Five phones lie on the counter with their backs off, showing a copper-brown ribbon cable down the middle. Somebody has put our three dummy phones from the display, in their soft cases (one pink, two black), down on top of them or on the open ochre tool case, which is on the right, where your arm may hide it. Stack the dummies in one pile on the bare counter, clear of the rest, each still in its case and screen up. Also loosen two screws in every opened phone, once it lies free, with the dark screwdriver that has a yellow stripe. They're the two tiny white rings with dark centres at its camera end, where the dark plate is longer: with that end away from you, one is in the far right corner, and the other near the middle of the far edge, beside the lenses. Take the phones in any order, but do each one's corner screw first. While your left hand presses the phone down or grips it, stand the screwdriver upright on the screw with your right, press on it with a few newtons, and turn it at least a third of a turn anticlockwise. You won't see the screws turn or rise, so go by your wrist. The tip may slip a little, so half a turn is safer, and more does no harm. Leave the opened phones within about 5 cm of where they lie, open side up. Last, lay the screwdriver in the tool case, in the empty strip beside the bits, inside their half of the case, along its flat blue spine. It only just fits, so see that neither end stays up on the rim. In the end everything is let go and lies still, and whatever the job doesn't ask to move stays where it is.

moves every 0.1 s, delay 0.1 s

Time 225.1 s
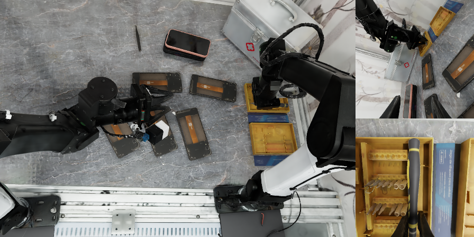C568 R602677329531595501505500400012 L522648312592520533497589454043

R501501498
R500501498
R500501498
R500501498
R500501498
R500501498
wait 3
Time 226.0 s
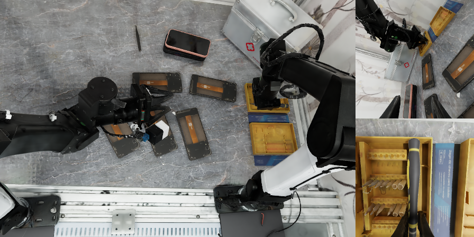C568 R602677328531595501505499400012 L522648312592520533497589454043

hold
R500500499500500500514
R500500499500500500506
hold
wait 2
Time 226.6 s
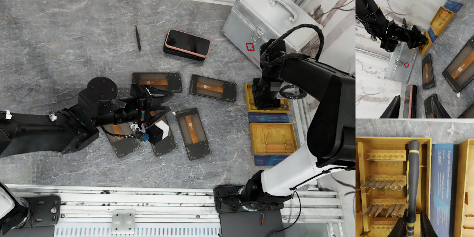C568 R603678328532595500505499400018 L522648312592520533497589454043

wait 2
R499493500
R499487500
R499479501
R499470502
R499461503
R499457502
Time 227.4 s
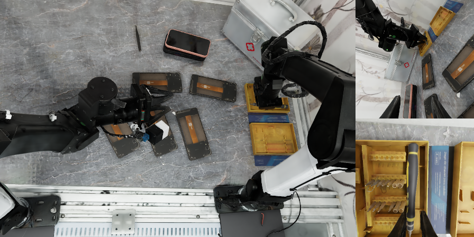C568 R603674328532595500505498400018 L522648312592520533497589454043

R499456500501500500540
R499458497500500500540
R499461496500500500524
R499464496
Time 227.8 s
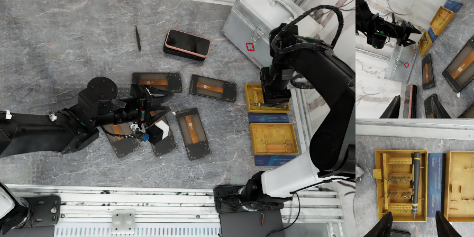C568 R603663329532595501505500400057 L522648312592520533497589454043

R499473496
R500482497
R500488497
R500490500
